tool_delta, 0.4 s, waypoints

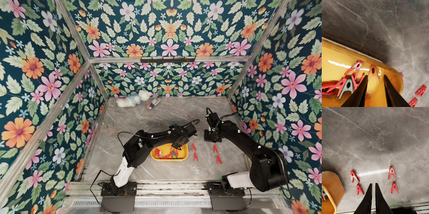R 308 803 377, 4 98 19, 98 0 -19, 7. L 117 850 378, 8 96 27, 88 -19 43, 32. Camera 904, -1 77 63, 100 1 0

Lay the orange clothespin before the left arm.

R500500500500500500499 L494493534507499504501
